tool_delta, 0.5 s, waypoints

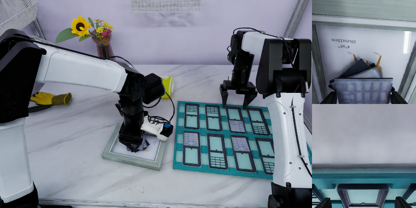R 289 526 549, -4 95 -30, 99 0 -13, 69. L -76 522 389, -1 100 0, -18 0 -98, 60. Camera 558, -2 68 73, 100 2 0

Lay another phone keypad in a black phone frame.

R489546472501505501501 L500500500
